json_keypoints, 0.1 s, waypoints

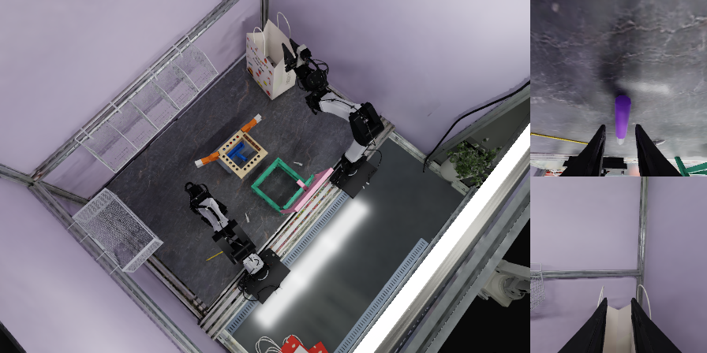R 479 -391 383, 89 -22 39, -25 -97 2, 30. L 278 255 30, -16 -1 -99, 11 -99 0, 36. Camera -11 290 1498, 18 -20 -96, -74 -67 0
{"right": {"points": [371.5, -364.2, 336.2, 484.9, -366.6, 382.7, 472.6, -414.9, 383.5]}, "left": {"points": [296.9, 256.6, 148.7, 280.5, 227.1, 30.2, 274.6, 282.9, 30.4]}}

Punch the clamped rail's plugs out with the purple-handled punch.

{"right": {"points": [371.9, -364.8, 335.4, 485.1, -366.9, 382.5, 473.0, -415.0, 383.1]}, "left": {"points": [297.3, 256.2, 144.6, 280.6, 227.6, 26.0, 274.4, 282.4, 26.5]}}
